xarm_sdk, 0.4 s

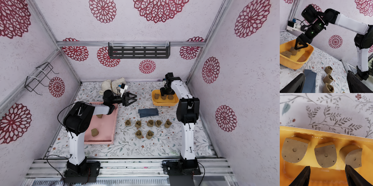R 535 -276 76, 30 1 -95, 12 -99 3, 59. L 406 -10 192, 4 -100 6, -86 -1 52, 71. Camera -52 -41 799, 64 -1 -77, -1 -100 0
right.set_servo_cartesian([534.9, -275.8, 76.1, 178.1, -17.4, 7.7])
right.set_gripper_position(575)
left.set_servo_cartesian([406.0, -10.4, 192.3, 83.0, -58.6, 8.5])
left.set_gripper_position(692)

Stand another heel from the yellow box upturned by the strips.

right.set_servo_cartesian([544.7, -269.4, 76.3, 179.9, -20.1, 7.7])
right.set_gripper_position(582)
left.set_servo_cartesian([405.8, -10.5, 192.2, 83.1, -58.5, 8.4])
left.set_gripper_position(698)
